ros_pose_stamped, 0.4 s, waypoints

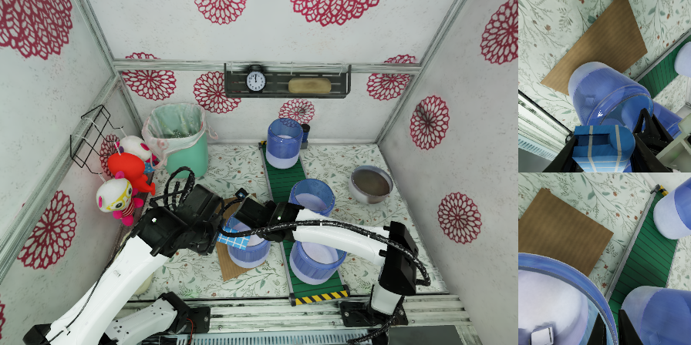R 276 37 185, 67 5 -74, 54 -73 43, 9. L 180 174 255, 38 -24 -89, 80 -39 45, 45. Camera -113 80 888, 62 -4 -78, -4 -100 2
right_pose: {position: {x: 0.2760, y: 0.0367, z: 0.1851}, orientation: {x: 0.865, y: 0.352, z: 0.341, w: 0.107}}
right_gripper: {position: 0.0095}
left_pose: {position: {x: 0.1804, y: 0.1738, z: 0.2553}, orientation: {x: 0.827, y: 0.512, z: 0.103, w: 0.210}}
left_gripper: {position: 0.0450}

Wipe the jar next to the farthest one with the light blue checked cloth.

right_pose: {position: {x: 0.2761, y: 0.0385, z: 0.1780}, orientation: {x: 0.868, y: 0.352, z: 0.336, w: 0.103}}
right_gripper: {position: 0.0000}
left_pose: {position: {x: 0.1824, y: 0.1686, z: 0.2477}, orientation: {x: 0.823, y: 0.515, z: 0.105, w: 0.215}}
left_gripper: {position: 0.0000}
